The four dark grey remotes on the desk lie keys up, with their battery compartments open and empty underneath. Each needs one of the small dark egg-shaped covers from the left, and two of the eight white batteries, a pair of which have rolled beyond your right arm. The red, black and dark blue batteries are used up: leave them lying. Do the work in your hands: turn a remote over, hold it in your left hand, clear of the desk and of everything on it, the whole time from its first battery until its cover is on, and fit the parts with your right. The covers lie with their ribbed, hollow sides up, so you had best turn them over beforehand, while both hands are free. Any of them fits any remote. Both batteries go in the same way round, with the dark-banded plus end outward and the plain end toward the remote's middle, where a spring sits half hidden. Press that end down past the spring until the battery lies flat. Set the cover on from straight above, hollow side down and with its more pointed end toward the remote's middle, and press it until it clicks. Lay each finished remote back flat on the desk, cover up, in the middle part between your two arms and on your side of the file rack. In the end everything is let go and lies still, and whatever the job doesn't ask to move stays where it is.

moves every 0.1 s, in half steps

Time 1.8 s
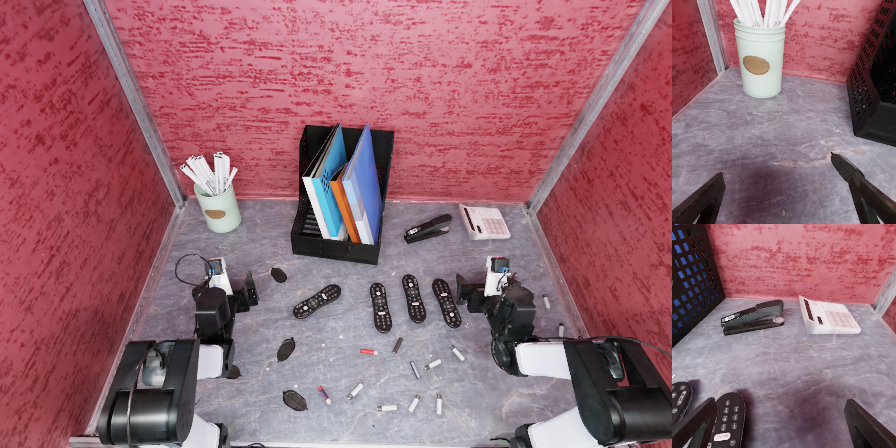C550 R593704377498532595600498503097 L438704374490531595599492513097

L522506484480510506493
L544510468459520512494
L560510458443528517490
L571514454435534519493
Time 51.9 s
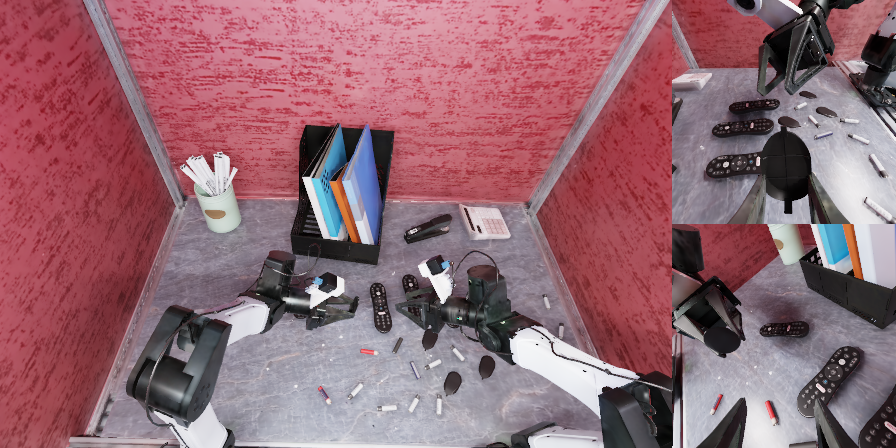C550 R540692352416539537552540575051 L515695349597524500500501400033

R445432500566434537500 L560410545498496442490
R447430499566436537500 L545418530502498453490
R449420499570436537500 L532426515506500462490
R455418499568442535500 L518434502507502475490
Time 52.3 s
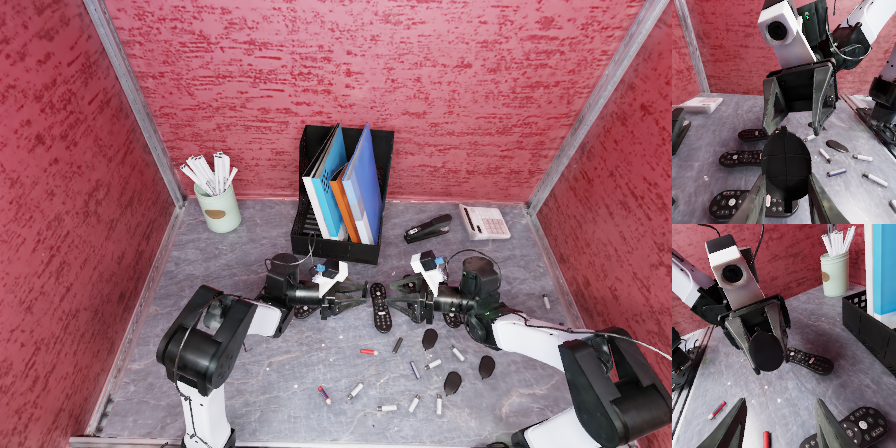C550 R532687355404518520524527593051 L521689354600506503503497400033

R465424492563448532500 L511448498510502484490
R476442487550458525500 L507464495508502490490
R485456485539466519500 L507474495506502493490
R491470484526474514500 L507480495505502495490
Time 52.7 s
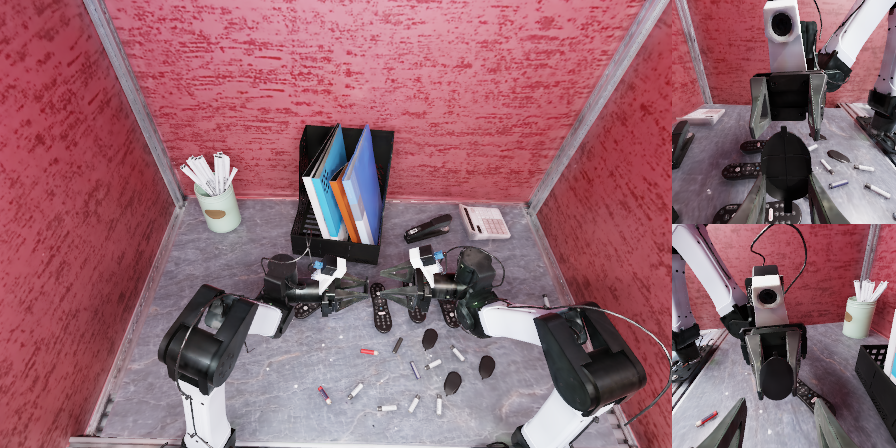C550 R528679356400504505506507600051 L521686355600502503503499400033

R495478487518480510500 L507484495505502497490
R499490487511486506500 L505488497
R500496490507490504500 L504490499
R500500492504494501500 L502490500
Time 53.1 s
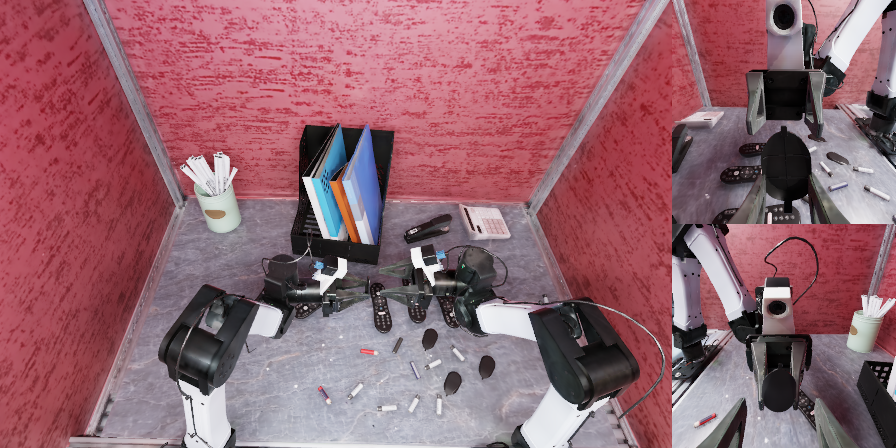C550 R527677355400500501501501600051 L522685354600501502502500400033

R499502494502494500500 L502492500
R501504496 L502492500
R500504498 L500492502
L500494502
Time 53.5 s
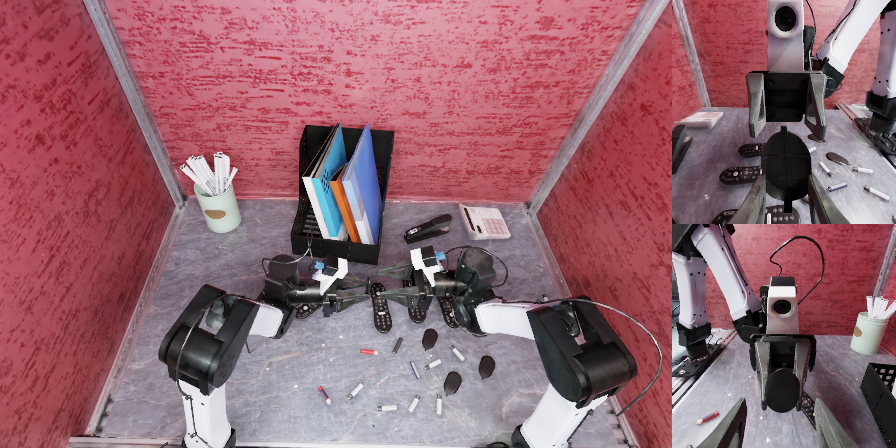C550 R527677354400500498498500600051 L522685354600501502502500400033

L500494502
L500494502
L500494502
L500494502
L500494502
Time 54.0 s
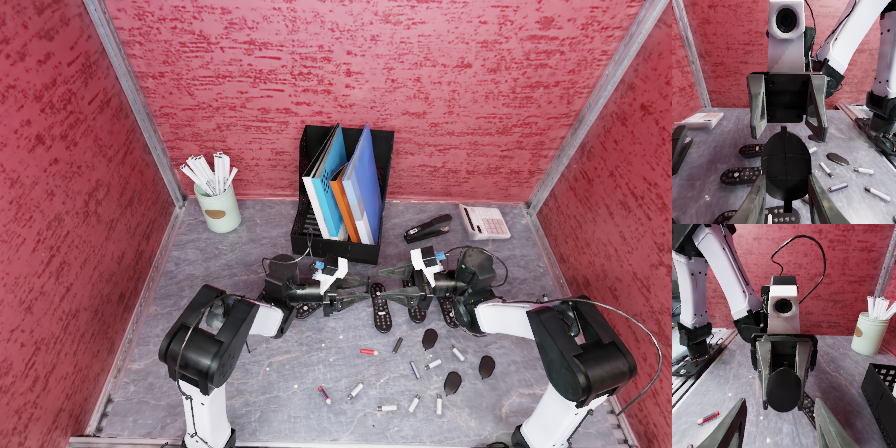C550 R527677354400500498498500600051 L522684354600500502502500400033

L500496500
hold
hold
hold
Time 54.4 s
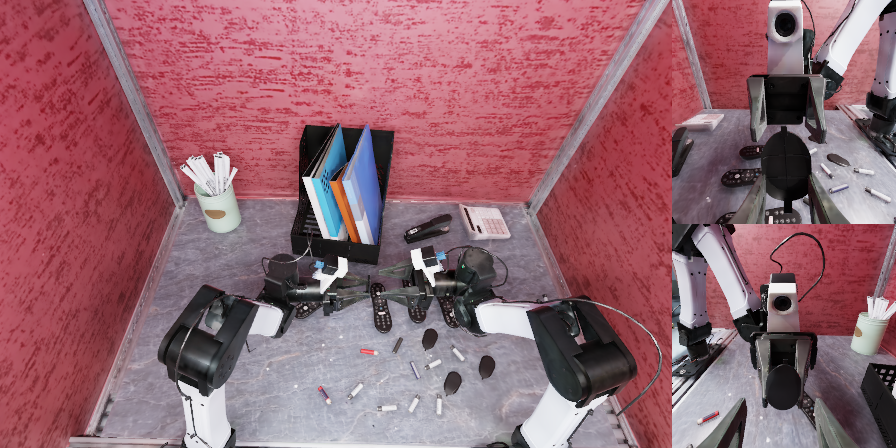C550 R527677354400500498498500600051 L522684354600500502502501400033

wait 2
R477498501 L500502500498500500506
R456498503
R453498502
R457504501
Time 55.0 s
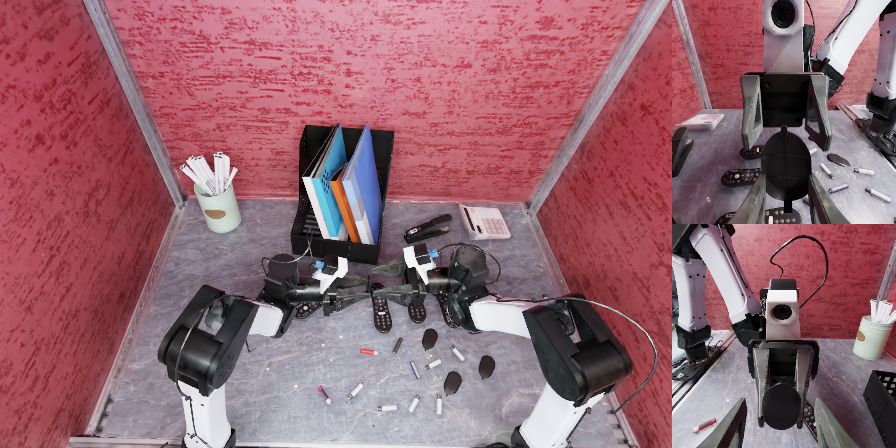C550 R523676354400500496496499600051 L522684354600500502502501400033

R475508503
R485508505
R487508503500504500495
R489506502500502500495
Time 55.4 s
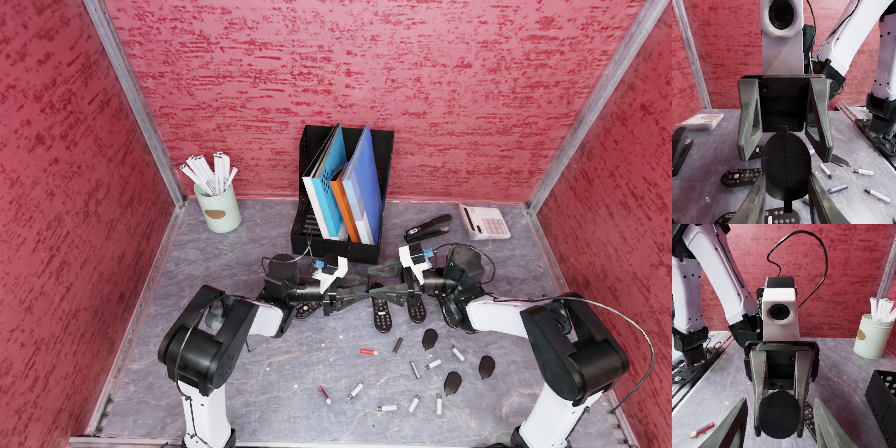C550 R521677355400500497497501600048 L522684354600500502502500400033

R490506500500502500493
R492502500502502500493
R492500498502502500493
R492500498502502500493 L500504500
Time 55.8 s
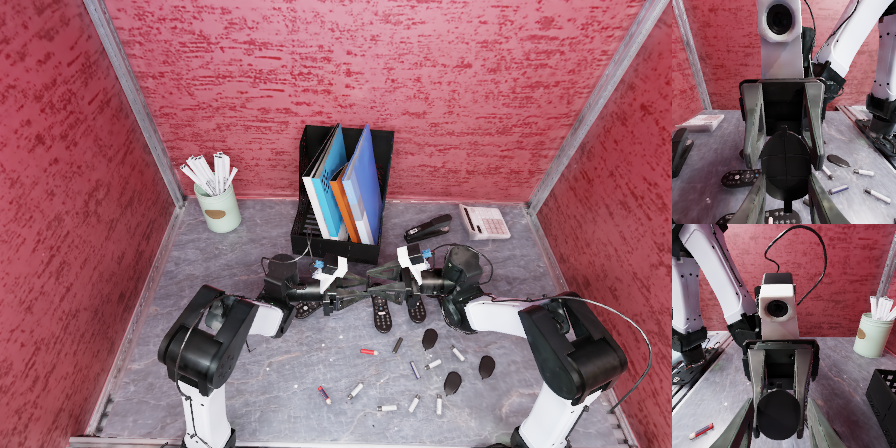C550 R520677355400500498498501600039 L522683354600500502502501400033

R496500499502500500493 L500504500
R498500500502500500493 L500504500
R500500502502502500493 L500504498
R500500502502502500493 L500504498
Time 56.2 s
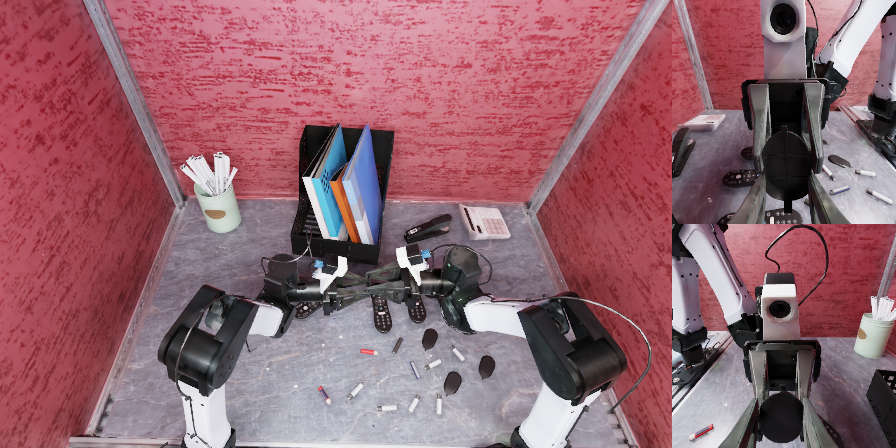C550 R520677354400500498498501600032 L522683354600500503503501400033

R500500502502502500495 L500504498
R500500502502500500495 L500504498
R500500502502500500506 L500504498500502500521
L500504498500502500521
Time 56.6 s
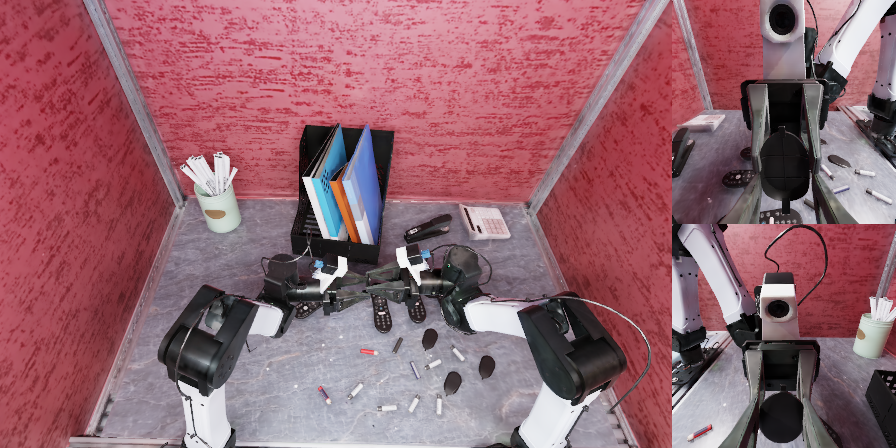C550 R520677355400500499499501600032 L522683354600500502502501400046

L500504498500502500513
L500504500
R501498496
R501498496
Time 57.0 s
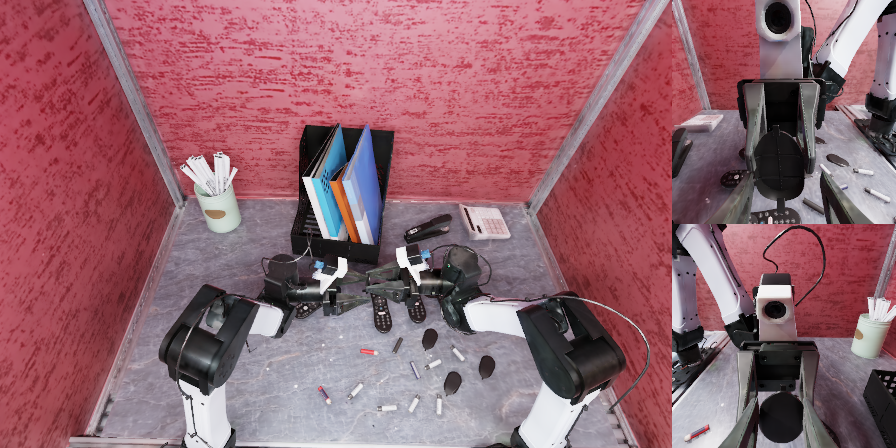C550 R520677355400500499499500600032 L522684354600500501501501400053

R513498497 L484500501
R523500497 L467500501
R527518477510488482500 L449502499
R529538459520480463500 L433502500
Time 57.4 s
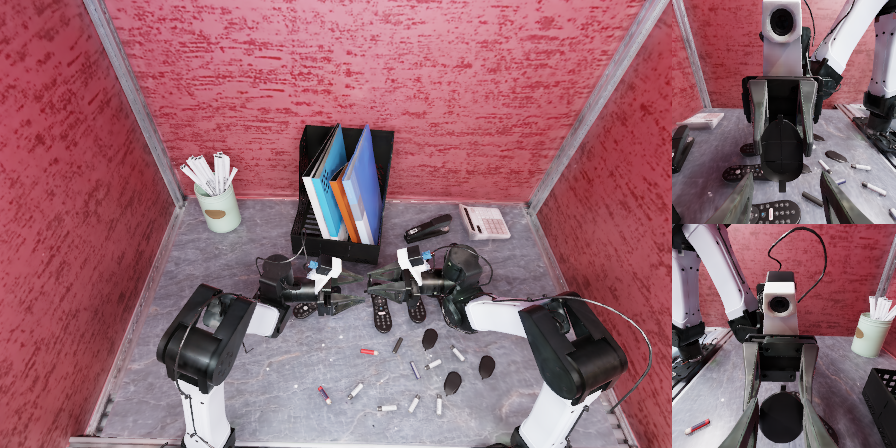C550 R521679355400504497497497600032 L518685354600500501501500400053

R527550440527470449500 L442498496
R528558428531464441500 L457492491
R531582414527460430500 L478486487
R537600395527456422500 L488486489
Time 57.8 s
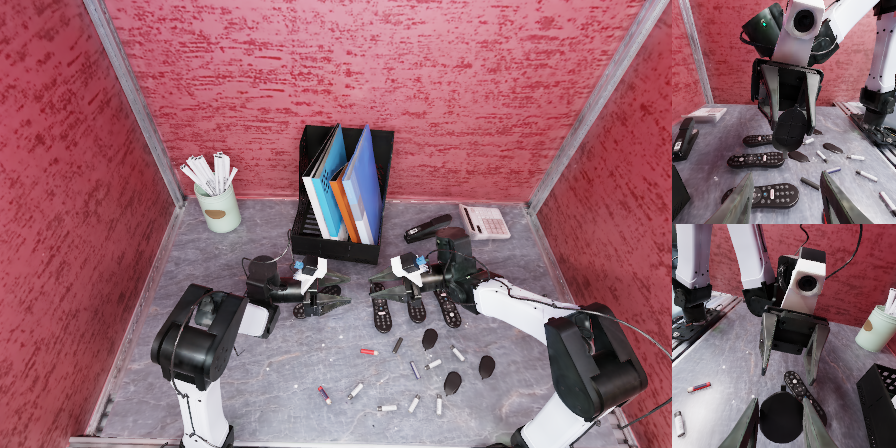C550 R522682353403523492487483598032 L512686354600500501501499400053

R543602384531454414500 L491484492
R546604373534448409500 L493486494
R550604370534448407500 L493486496
R557598377529450412500 L493486496
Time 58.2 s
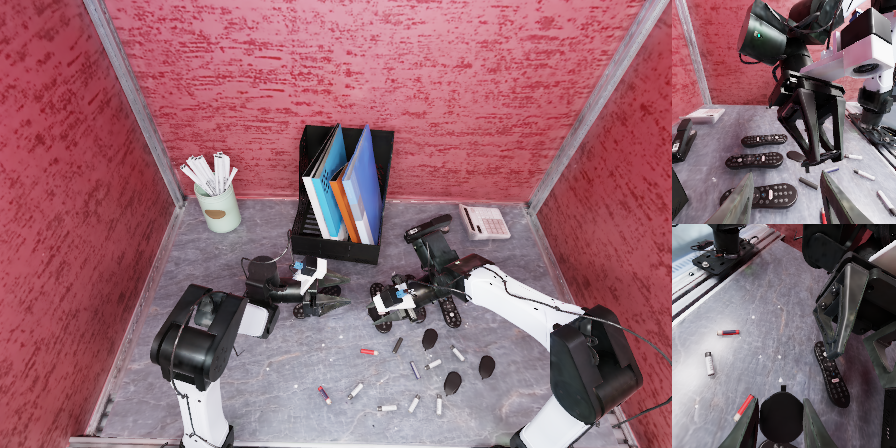C550 R523694340422559481459473587032 L512685354600500500500500400053

R563586397527458420500 L495486497
R559568416530464427500 L496490499
R554560428531468431500
R553560434531470431500
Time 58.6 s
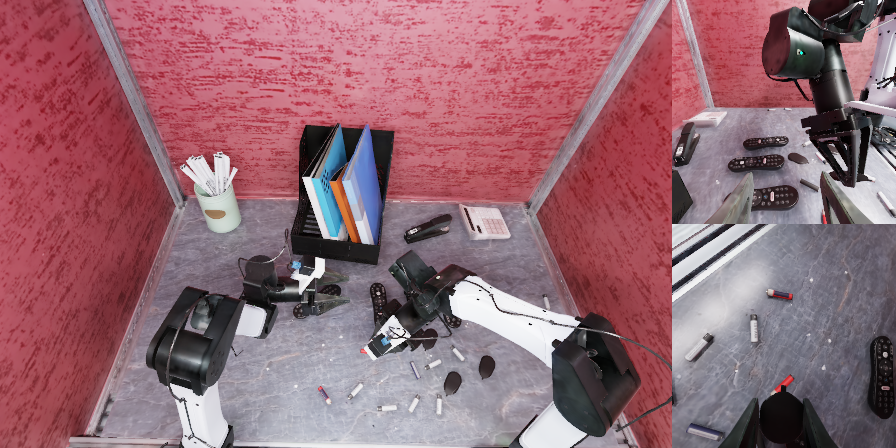C550 R526704329450585482433476571032 L511684354600499501501501400053

R553570442531472431500
R556578450530472429500
R554584469530474429500
R553590483530474427500
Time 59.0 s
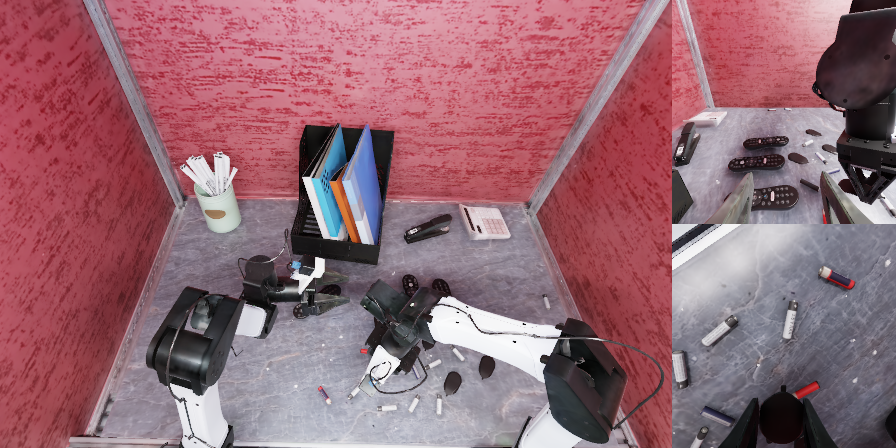C550 R528714322480598494417486554032 L511684354600499501501501400053

R553588493520484443500
R547572498512494464500
R539552500504500480500
R533544497499502487500
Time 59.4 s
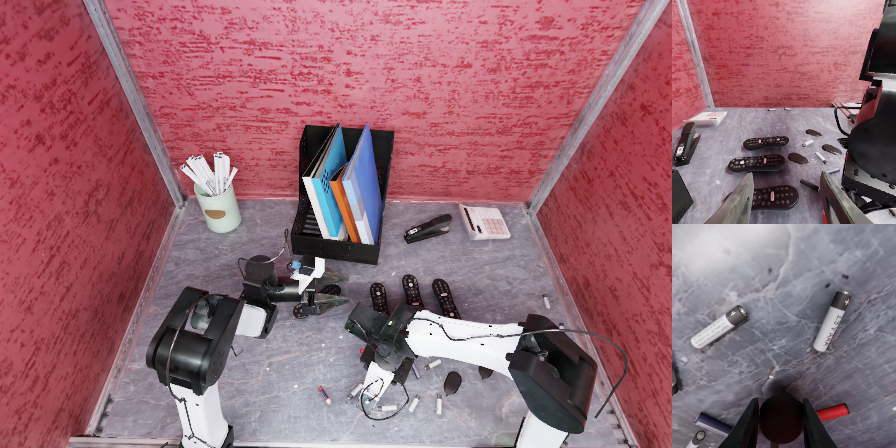C550 R530724322496600502412495548032 L511684354600499501501501400053

R528540492496502489500
R529536488494502491500
R530530486492502490500
R530526484492502490500
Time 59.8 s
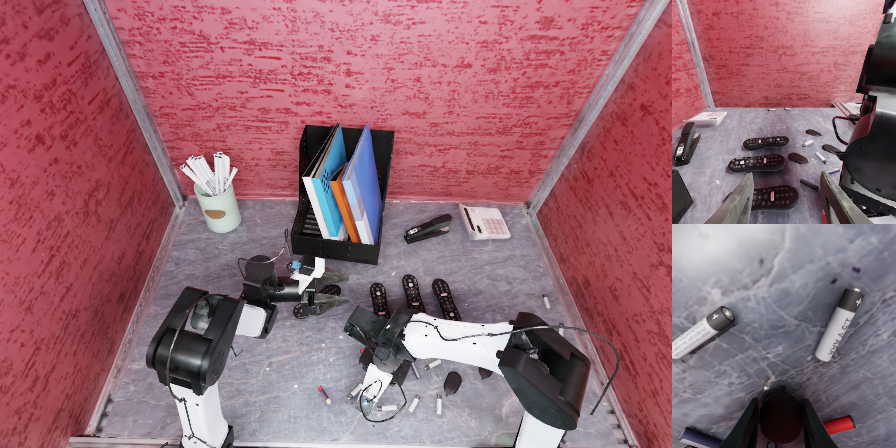C550 R530728323496600504412494548032 L511684354600499501501501400053

R532522484492502490500
R534518483490502490500
R535516481490502488500
R535516481490502488500
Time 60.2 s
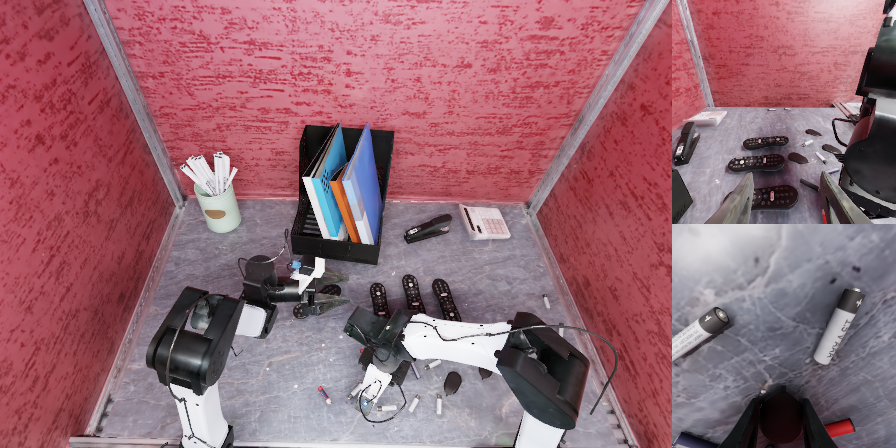C550 R529729323495600504412494548032 L511684354600499501501501400053

R535516481490502488500
R535514481490502488500
R532512482490502490500
R525508487493502492500
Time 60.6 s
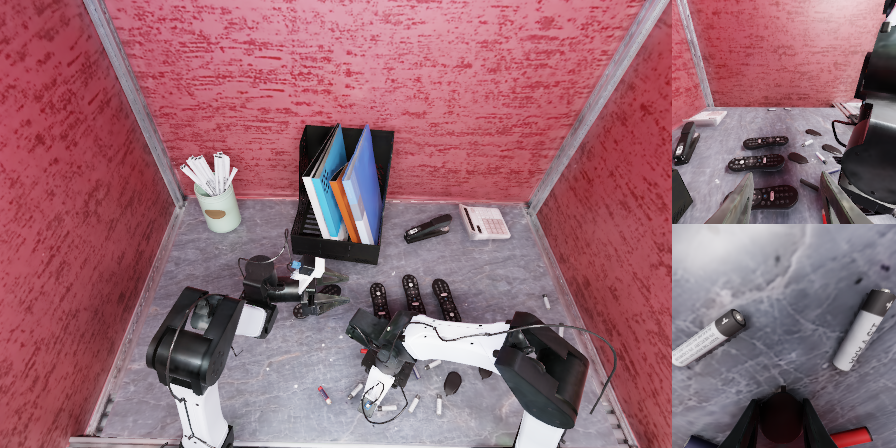C550 R532730322497600502412497548032 L511684354600499501501501400053

R516504491495502495500
R516504491495500495500
R516504491495500495500
R516504491495500493500
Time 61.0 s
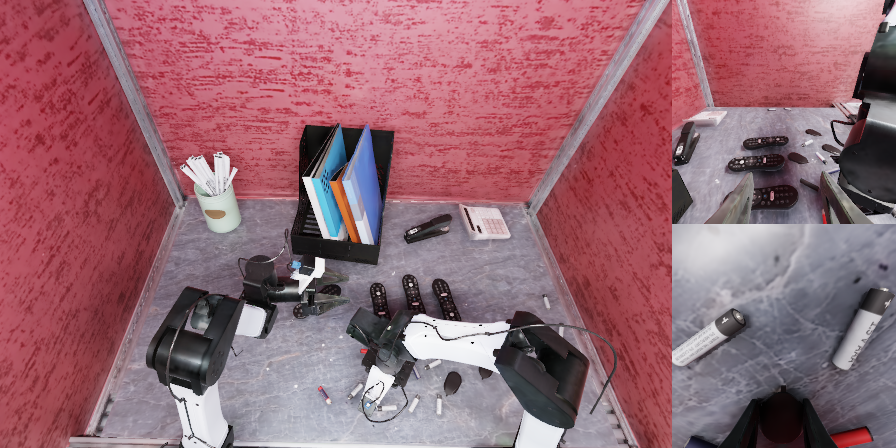C550 R532730322497600501413497548032 L511684354600499501501501400053

R514504491497500493500
R514504491497500493500
R514504491497500493500
R514504491497500493500
R514504491497500493500
R514504491497500495500
R514504491497500495500
R512504490497500495500
R508504493
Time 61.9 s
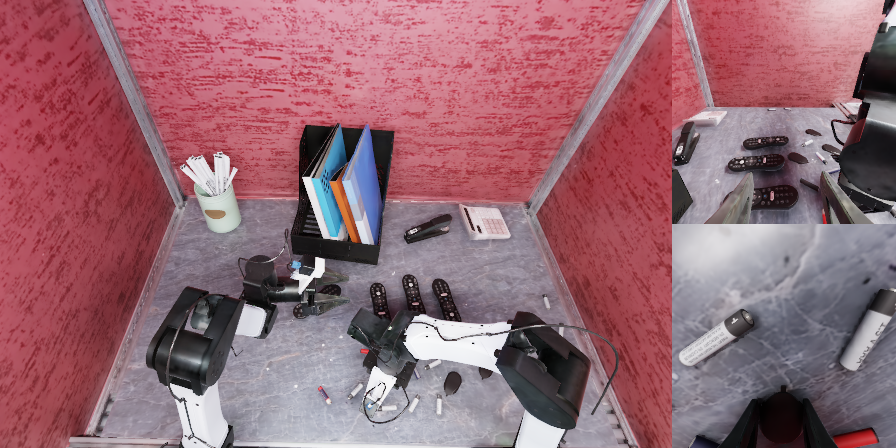C550 R533730322498600501412498548032 L511684354600499501501501400053

R507502495
R507502495
R507502495
R507502495
R505502495
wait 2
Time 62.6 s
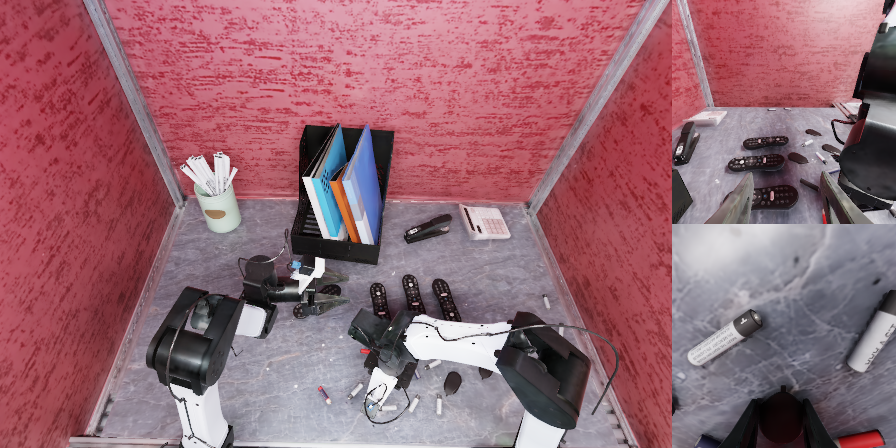C550 R533730321499600500412499548032 L511684354600499501501501400053

hold
hold
R500500500498500498516 L506504511508486502500
R500496500498500500516 L513508523518472502500
R496488501500500500510 L515512534525460505500
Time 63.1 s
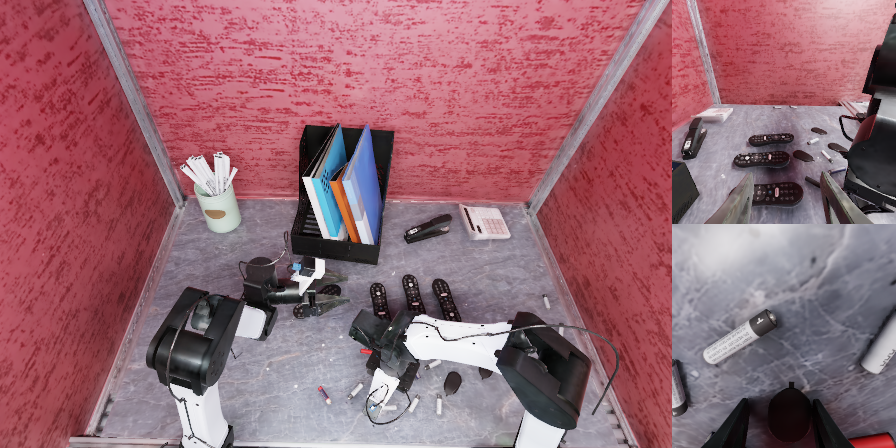C550 R535730320502600499412502548047 L511686355600501508508502400053

R488482508 L516506540534454505500
R488466508 L511500543537452508500
R486452509503500505500 L505496544541450511500
R481450533506524509500 L499492545542450513500
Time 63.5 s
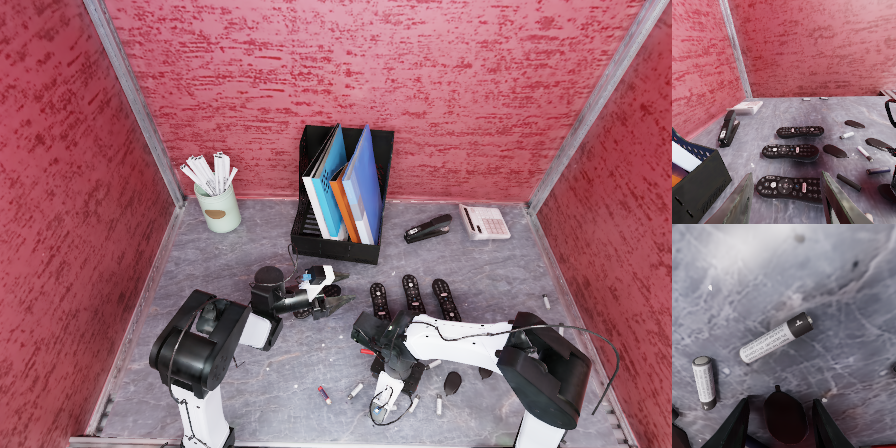C550 R540729317509599494413511548047 L513690360596504529528515405053

R466448562515546517500 L493492541542450515500
R455452587519566525500 L487496540541450519500
R451456596523574525500 L484496537541450521500
R451460596521578525500 L480494537540452523500
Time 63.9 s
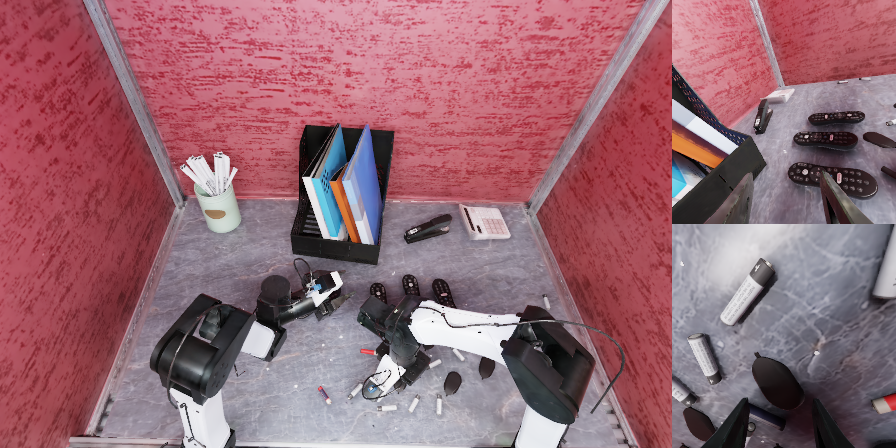C550 R542726323509599493428511568047 L512694364588507548544529415053

R451464596522580523500 L476492534540452525500
R453468596520582523500 L469490530537452526500
R455466597522582523500 L466488527537454528500
R456466599522582523500 L462486525536454530500
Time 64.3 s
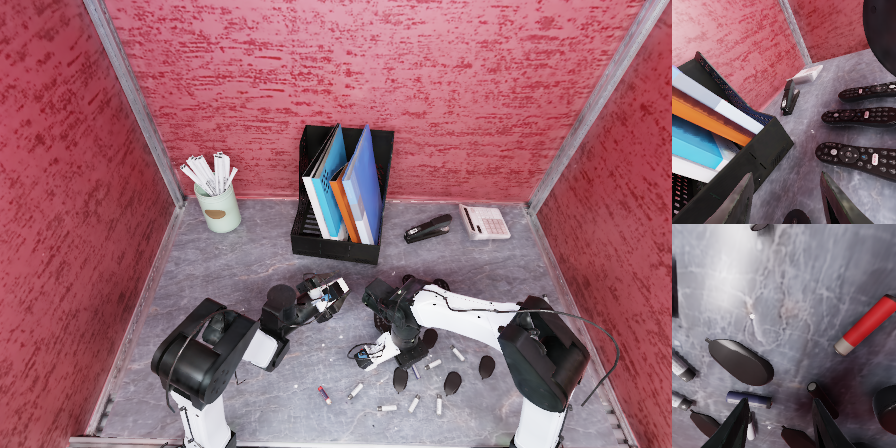C550 R543724332507600494464509593047 L508698368572513568555549432053

R456464599522582523500 L459486522534456532500
R456464601522582521500 L455488517534456534500
R456464603522582521500 L454486515532456533500
R458464603522584521500 L451484510529458535500
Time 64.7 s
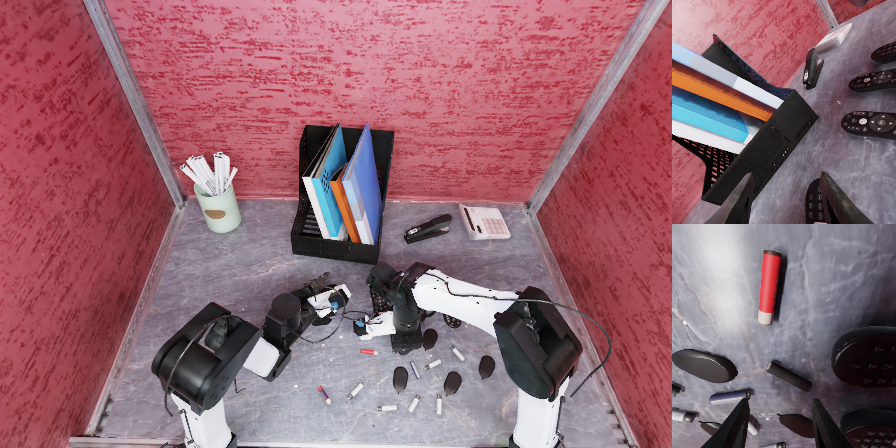C550 R544723341506600494502506600047 L502702369555517582556565449053

R461464604524584523500 L449480508529458535500
R463464605524584523500 L446476505529458537500
R461462604524584523500 L444478502527458538500
R459462608524584523505 L441476498525460538500
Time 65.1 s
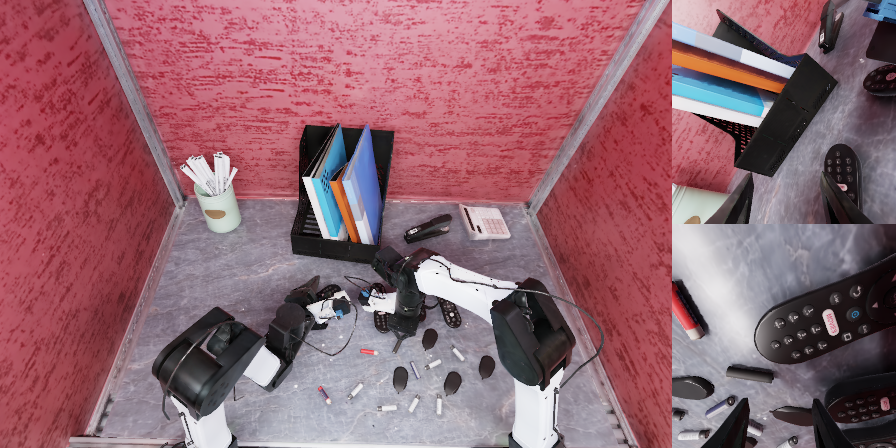C550 R546721349504600495541503591048 L495705369536520591548580463053

R456462609524584523505 L440476495524460540500
R448462608522584523500 L439474491522460540500
R443464606522584523500 L439474487520462539500
R428466597522584523500 L438470483518462539500
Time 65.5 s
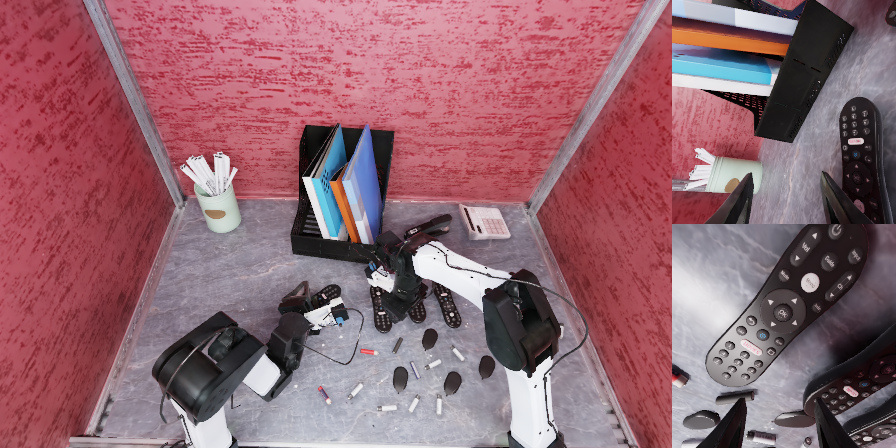C550 R544720359503600496573501568051 L487707366516522596533591474053

R420468587522584523500 L437468480518462539500
R410468575522584523500 L435468478516462540500
R402470565521586525500 L434472474514460540500
R396472556521586525506 L442470475513464535500
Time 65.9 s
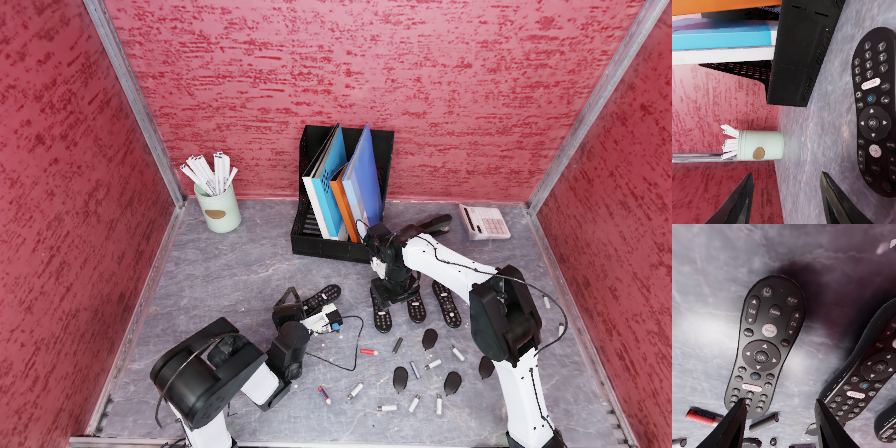C550 R538720364503600496594499534053 L478707362495520598515597481053

R391472552521584525506 L450468477512468529500
R391472552521586525500 L461466483512476521500
R390472554523586525500 L470466486511480515500
R393472553521588527500 L482468490510486508500
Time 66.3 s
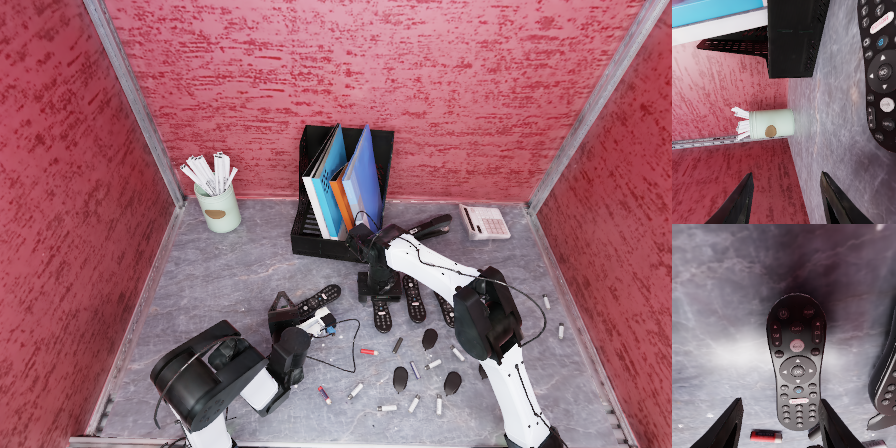C550 R528721365501600498600499495057 L472707359482518597503598482053

R393472551521588527500 L489470494512490503500
R393472551521588527500 L493472496510494500500
R393470549519586527500 L497474497511496496500
R393470549519586527505 L500474498509498496500
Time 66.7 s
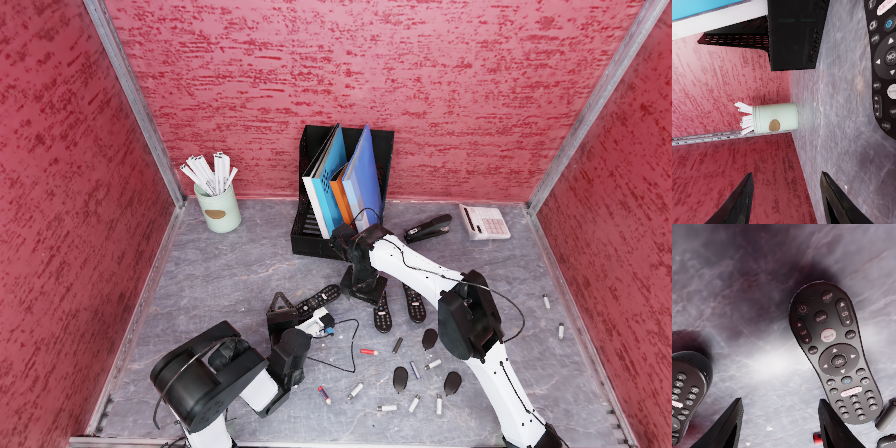C550 R519721366500600499590500457058 L470706359479516596500599483053

R396470545519586527505 L502474500509498494500
R407472542517578526505 L504476501509498494500
R416472537515568524500 L504476501509498494500
R427472538517554524500 L504478501509500494500
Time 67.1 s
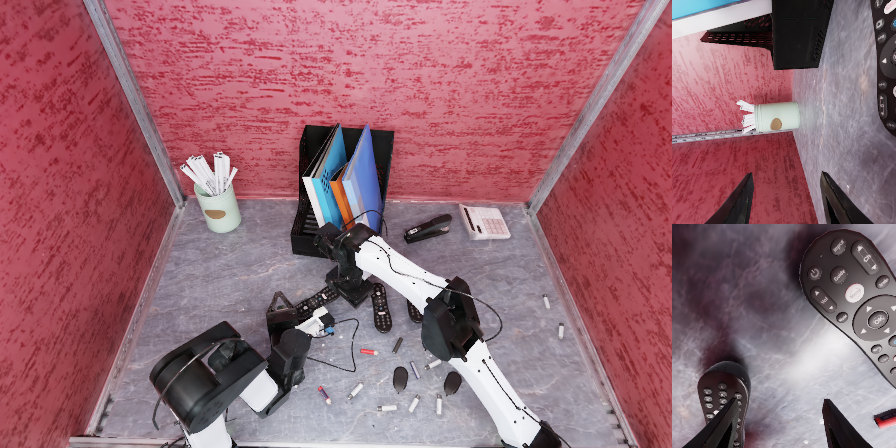C550 R510722368498600501569502428063 L470705359478515596501599485053

R433470537518542522500 L504482501507500495500
R444470533516530520500 L502488500
R443468535518522520500 L502496500
R451472530519514518500
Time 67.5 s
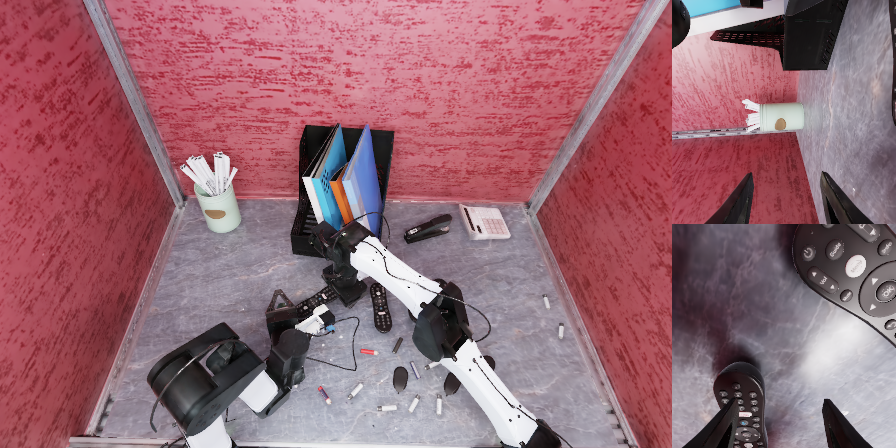C550 R508722369498600501558502419063 L471703359478512597503599488053

R455472527519508518500
R453472531521504519500
R452472533521502519500
R449466536522502521500
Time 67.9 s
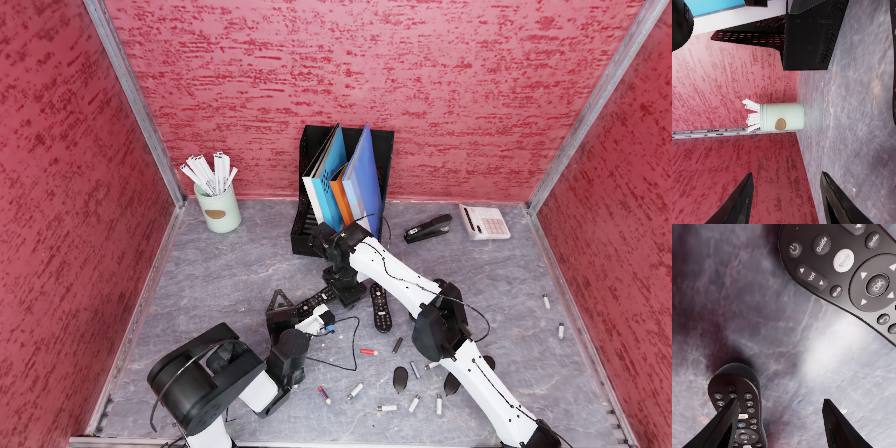C550 R508722368498600500556501417063 L471703359478512597503599488053

R454470535523500519500
R466484527515500515500
R477492524512500511500
R486488519510500508500
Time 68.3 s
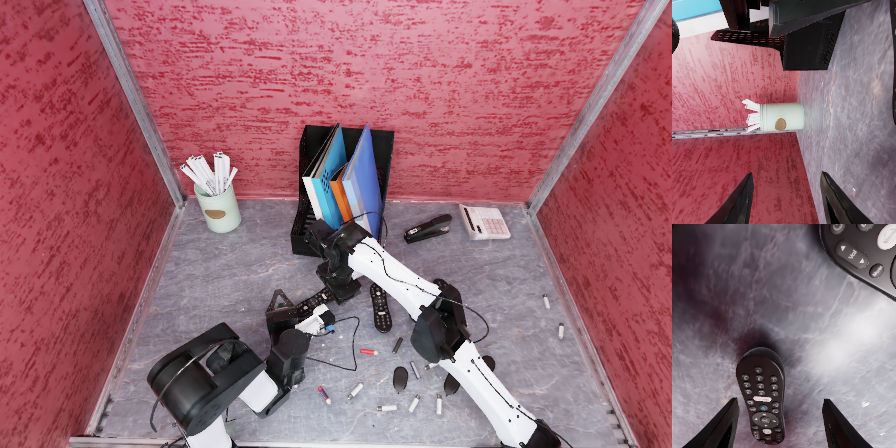C550 R503720371492599507556511418063 L471703359478512597503599488053

R491488514507500506500
R498488508
R499482506
R499484504
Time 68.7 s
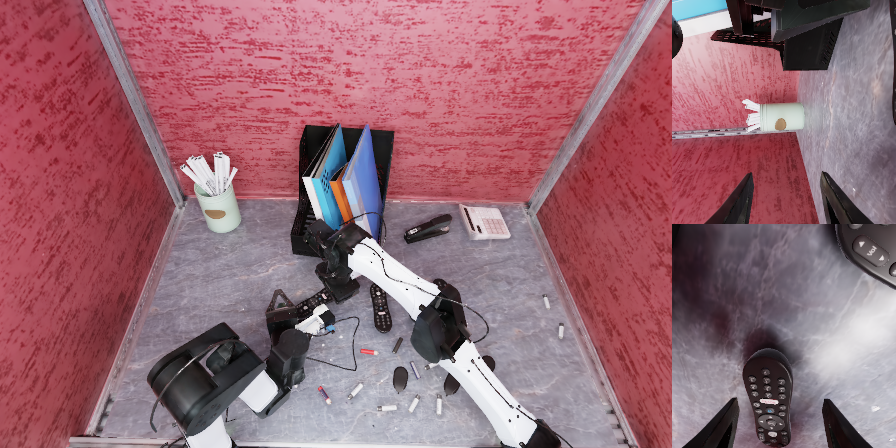C550 R502720372491599508555512418063 L471703359478512597503599488053

R502484502
R502486502
R502486502
R500494500
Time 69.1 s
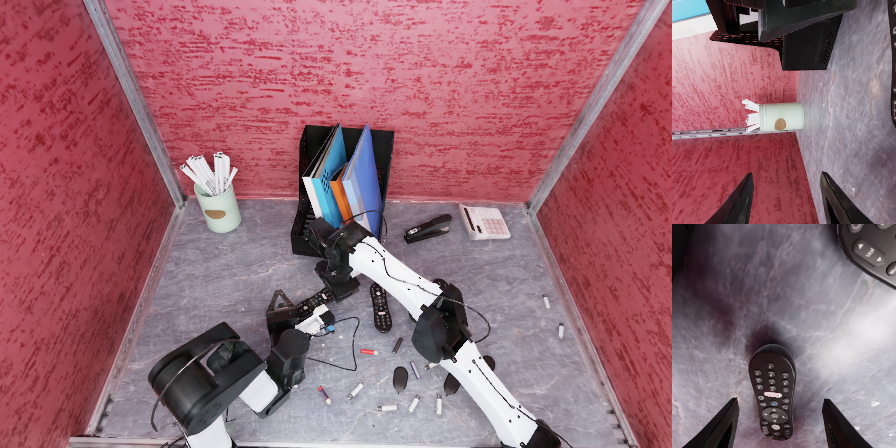C550 R502718372490599510555514418063 L471703359478513597503599488053

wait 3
R495516505502498500500
R490532510
R485548515503496503500
R482558519503494503500
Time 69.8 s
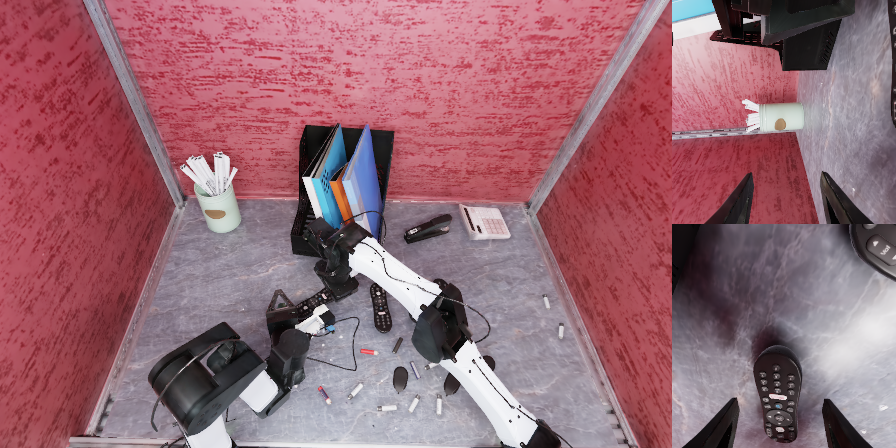C550 R501720373488599511555516418063 L471703359478513597503599488053

R489564514
R490556510
R495556503
R498546500
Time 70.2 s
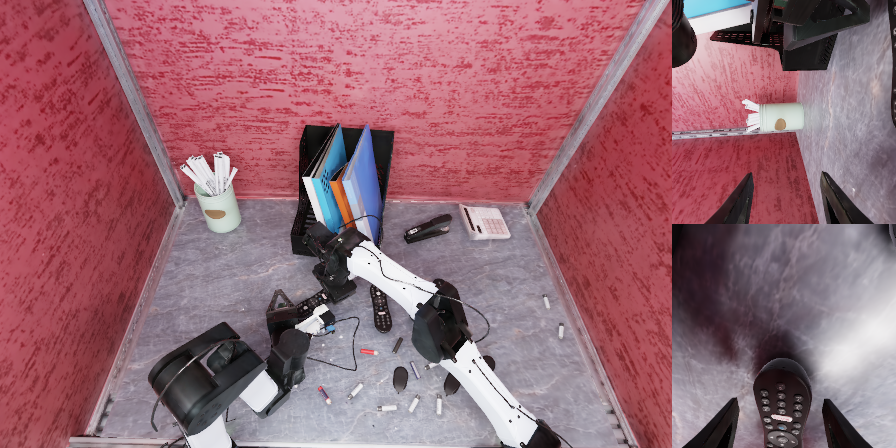C550 R500724375487598512556517419063 L471703359478513597503599488053

R498534502
R500532500
R503532497497498497491
R501532496497498497491
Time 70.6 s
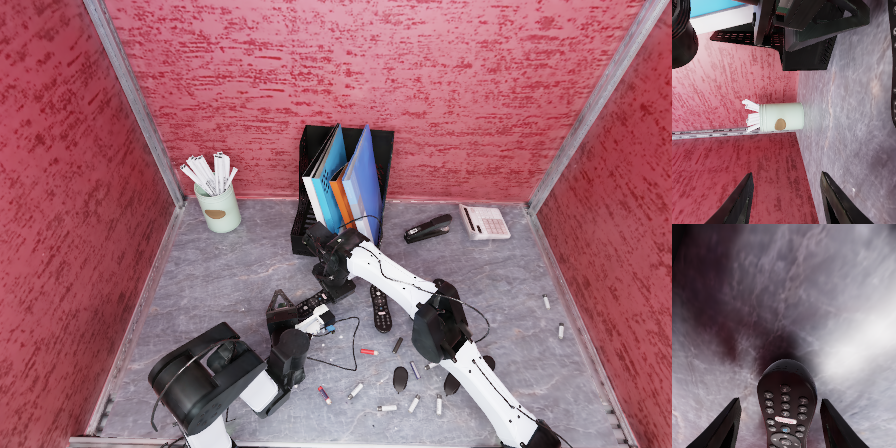C550 R499725375487598513556518419058 L471703359478513597503599488053

R503530497497498497495
R500520498
R500518498
R501516496
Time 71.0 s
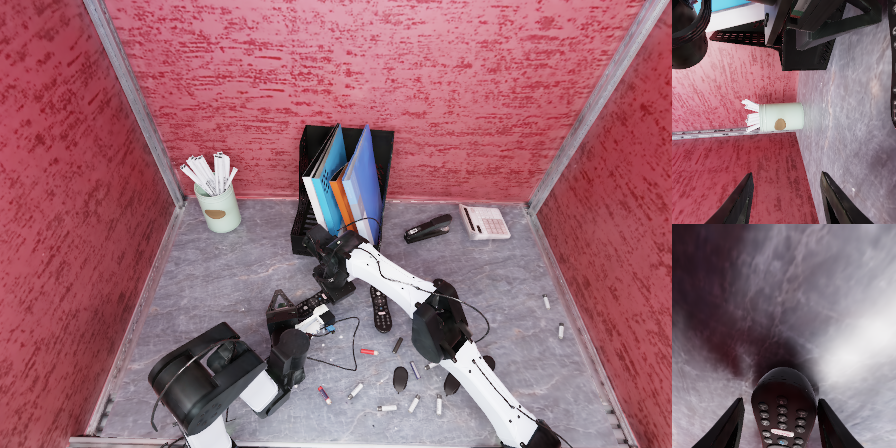C550 R499727375487598513557518420055 L471703359478513597503599488053

R501512496498500498460
R503510497498500498460
R502508498498500498460
R502508498498500498460
